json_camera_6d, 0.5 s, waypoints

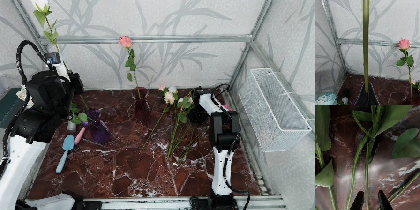R 226 115 996, 3 65 76, 93 26 -26, 23. L -314 -113 604, -19 -68 71, 98 -14 13, 1. Camera 882, 0 -63 -78
{"right": {"position": [0.226, 0.115, 0.996], "rotation": [0.367, -0.711, 0.600, 0.930, 0.260, -0.261], "gripper": 0.023}, "left": {"position": [-0.314, -0.113, 0.604], "rotation": [-0.012, -0.720, -0.694, 0.981, -0.142, 0.130], "gripper": 0.001}}

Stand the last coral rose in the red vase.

{"right": {"position": [0.222, 0.132, 1.019], "rotation": [0.358, -0.717, 0.598, 0.934, 0.273, -0.232], "gripper": 0.023}, "left": {"position": [-0.328, -0.065, 0.680], "rotation": [-0.035, -0.738, -0.674, 0.943, -0.247, 0.222], "gripper": 0.000}}
